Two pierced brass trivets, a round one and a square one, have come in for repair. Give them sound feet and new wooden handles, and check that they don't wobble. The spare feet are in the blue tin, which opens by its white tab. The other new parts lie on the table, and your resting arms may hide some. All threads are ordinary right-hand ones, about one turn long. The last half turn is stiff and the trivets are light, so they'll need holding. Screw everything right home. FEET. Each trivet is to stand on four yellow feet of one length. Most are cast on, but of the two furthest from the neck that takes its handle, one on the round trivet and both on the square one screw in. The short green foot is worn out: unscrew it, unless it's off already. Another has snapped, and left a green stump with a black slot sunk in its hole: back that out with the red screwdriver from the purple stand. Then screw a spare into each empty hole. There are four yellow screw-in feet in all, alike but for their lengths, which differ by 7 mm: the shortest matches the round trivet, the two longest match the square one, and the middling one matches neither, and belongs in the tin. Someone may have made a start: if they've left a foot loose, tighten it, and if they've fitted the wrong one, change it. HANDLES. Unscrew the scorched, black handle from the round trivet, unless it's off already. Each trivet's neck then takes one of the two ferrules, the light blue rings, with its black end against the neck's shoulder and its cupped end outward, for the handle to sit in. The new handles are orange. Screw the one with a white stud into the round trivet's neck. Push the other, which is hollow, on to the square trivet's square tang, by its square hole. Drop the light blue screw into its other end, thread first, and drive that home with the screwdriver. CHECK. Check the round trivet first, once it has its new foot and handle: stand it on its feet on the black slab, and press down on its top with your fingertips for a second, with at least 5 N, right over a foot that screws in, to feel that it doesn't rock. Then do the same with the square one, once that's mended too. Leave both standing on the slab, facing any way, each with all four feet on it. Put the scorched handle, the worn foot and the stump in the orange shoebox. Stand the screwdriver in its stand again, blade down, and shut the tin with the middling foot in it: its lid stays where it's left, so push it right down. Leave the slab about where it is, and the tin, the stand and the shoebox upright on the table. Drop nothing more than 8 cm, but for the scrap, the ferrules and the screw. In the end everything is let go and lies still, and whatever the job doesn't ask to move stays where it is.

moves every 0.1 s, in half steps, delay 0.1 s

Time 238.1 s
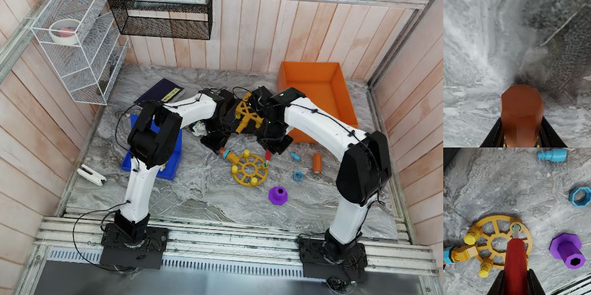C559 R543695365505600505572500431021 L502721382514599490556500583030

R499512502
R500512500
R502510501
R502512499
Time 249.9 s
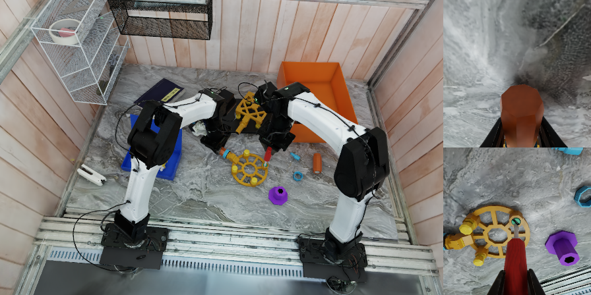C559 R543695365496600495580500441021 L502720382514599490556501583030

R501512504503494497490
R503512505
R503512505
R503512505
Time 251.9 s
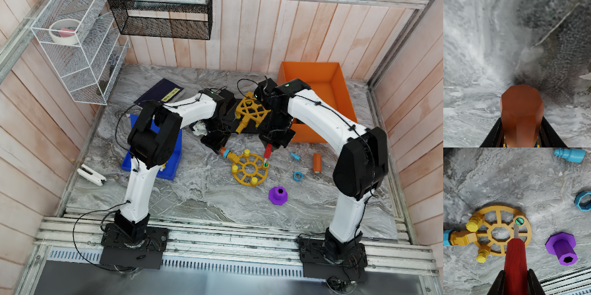C559 R543692367496600496582501442021 L502720382514599491557500582030

R503482497 L497502497
R503486497 L497502497
R503490497 L497502497
R501494498 L497502497
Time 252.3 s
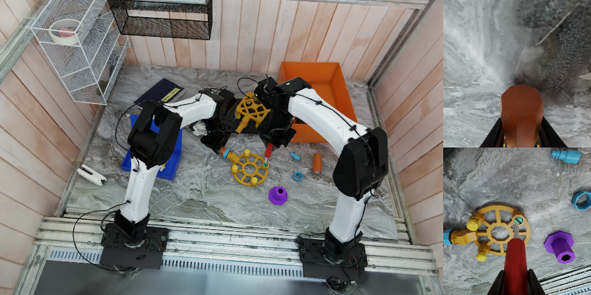C559 R543691366497600496582500442021 L502720382514599491557500582030

R498494499 L497502497
R498494501 L497502497
L497502497
L497500497
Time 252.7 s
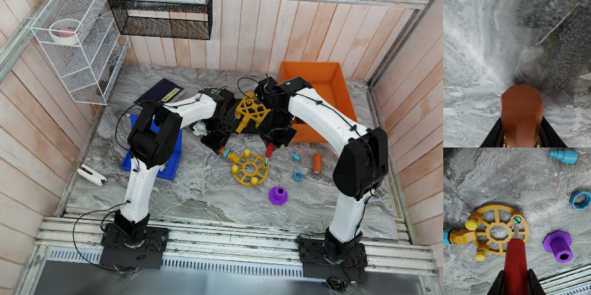C559 R544690366497600496582500442021 L502720382514599491557500582030

L497502497
L497500497
R497506495505518497490 L499500496
R497512491510536493490 L499502496
R498512491510534493490 L497502497
R501506496509526497490 L499500498
R504500507508516500490
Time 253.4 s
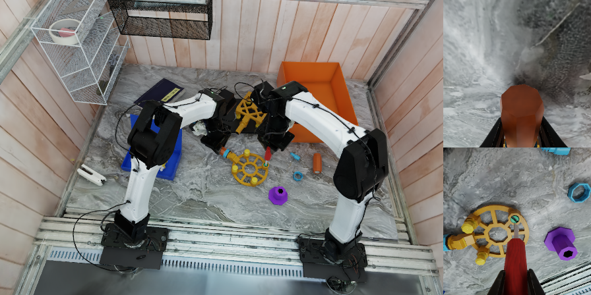C559 R543692365501600498575498434021 L502720382514599491556500583030

R505500506506510500490
R505500504504508499490
R506502502504506501490
R504500501
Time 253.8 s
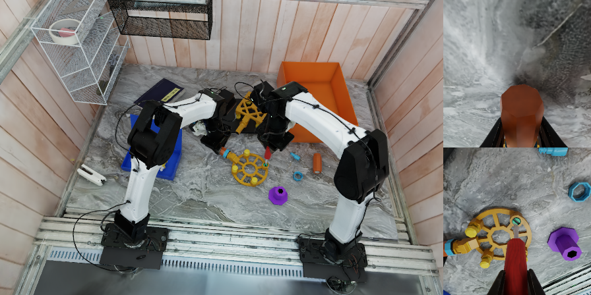C559 R543692365501600501572499431021 L502720382514599490556500583030

hold
hold
hold
hold
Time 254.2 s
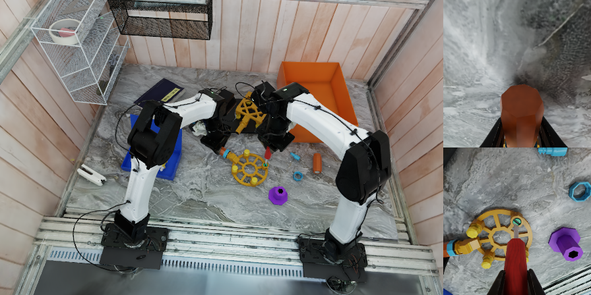C559 R543692365501600502572501430021 L502720382514599490556500583030

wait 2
R502506499
R504510499
R504508499
hold
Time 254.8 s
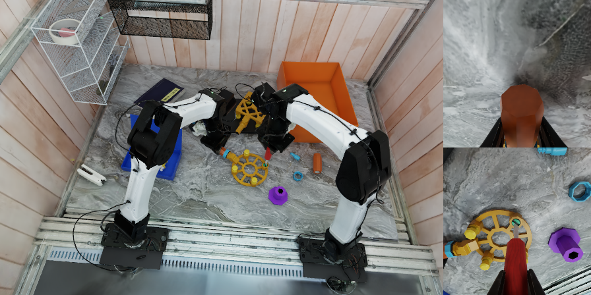C559 R543693365501600501572500430021 L502720382514599490556500583030

R499504502
R501506502
R501512502
R501512504
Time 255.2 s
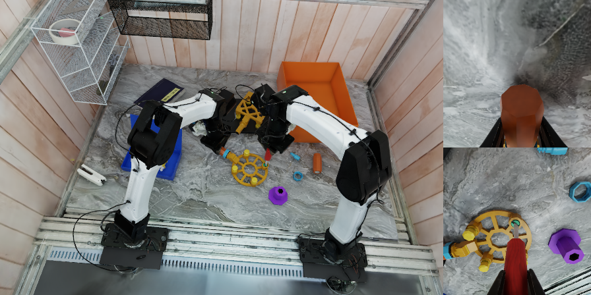C559 R543694365501600501572500430021 L502720382514599490556500583030

R501512504
R501512504
R501510502
R501506502
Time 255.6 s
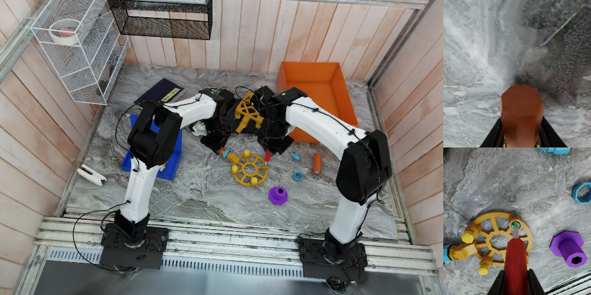C559 R543696365501600502572501430021 L502720382514599490556501583030

R501506502
R501506502
R502506501
R502506501
R502506501
R502506501
R502506499
R502506499
R502506499
R502506499
R502506499
R502506501497452495490
R502504501497406495490
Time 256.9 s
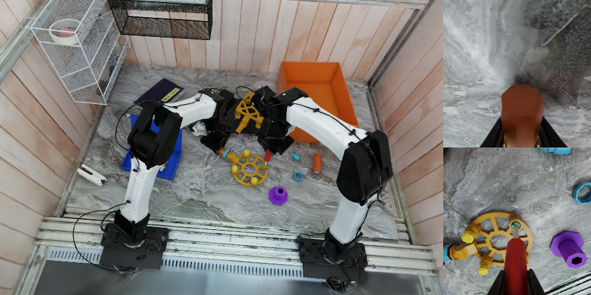C559 R543696365500600502575501433021 L502720382514599490556501583030

R501504502498366493490
R500504506500346494490
R500504506500336494490
R500504506500332494490
